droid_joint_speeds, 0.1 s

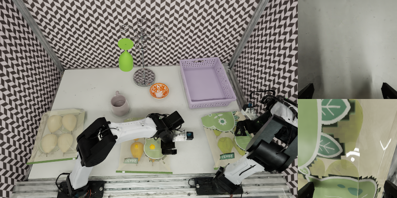R joints -43 96 68 -67 -7 -47, 212 -471 81, 0 15 -99, 6 -99 -15, 94. L joints -62 120 86 -37 11 30, 190 -122 34, -4 -37 -93, -100 7 1, 94. Camera -88 -14 861, 55 0 -83, -2 -100 -2

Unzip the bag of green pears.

[0.00, 0.01, 0.00, 0.00, 0.00, 0.00, 0.00, 0.12, -0.27, -0.30, -0.34, -0.10, 0.47, 0.00]
